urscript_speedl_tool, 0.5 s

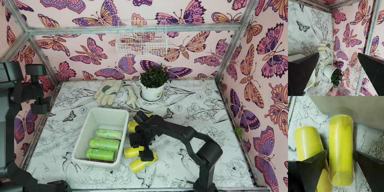R -37 848 336, -38 91 -17, -20 9 98, 61. L -400 508 472, 0 62 78, 2 -78 62, 86. Camera 883, -1 77 63, 100 1 0

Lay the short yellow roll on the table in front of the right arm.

speedl(in_tool([0.000, 0.000, 0.009, 0.02, 0.01, 0.00]), a=5) # right
rq_move(105) # right
speedl(in_tool([0.000, 0.000, 0.000, 0.00, 0.00, 0.00]), a=5) # left
rq_move(1) # left
